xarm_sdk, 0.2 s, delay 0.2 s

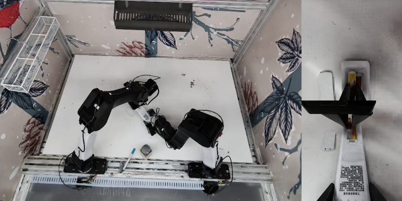R 265 2 12, 66 56 -50, 64 -77 0, 49. L 357 88 42, 32 26 -91, 64 -77 1, 10. Camera -134 -8 945, 49 0 -87, 4 -100 2
right.set_servo_cartesian([264.5, 2.4, 12.4, -179.5, -60.0, 39.5])
right.set_gripper_position(456)
left.set_servo_cartesian([357.1, 88.0, 41.5, 179.5, -24.0, 40.2])
left.set_gripper_position(90)

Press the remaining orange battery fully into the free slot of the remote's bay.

right.set_servo_cartesian([254.1, -10.7, -12.2, -182.5, -53.8, 42.4])
right.set_gripper_position(238)
left.set_servo_cartesian([353.0, 90.3, 19.2, 183.4, -23.4, 38.6])
left.set_gripper_position(30)
